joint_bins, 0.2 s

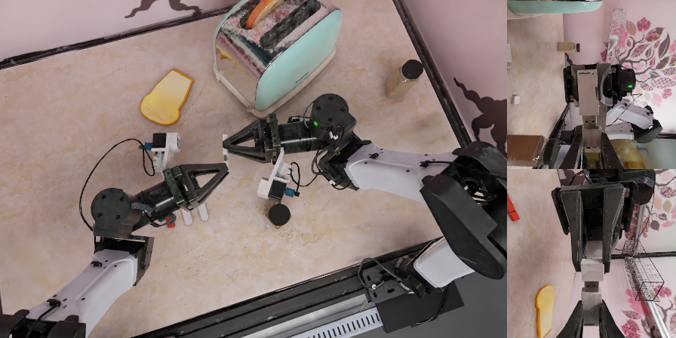R joints 22 107 44 57 -57 -91, 343 -15 171, 19 98 -6, 9 4 99, 16. L joints -23 103 35 67 57 -91, 301 19 175, 16 -99 -2, 2 -2 100, 16. Camera 164 7 750, 21 -8 -97, -30 -95 1

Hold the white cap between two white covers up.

128 128 129 127 127 128 0 128 128 128 128 128 128 3
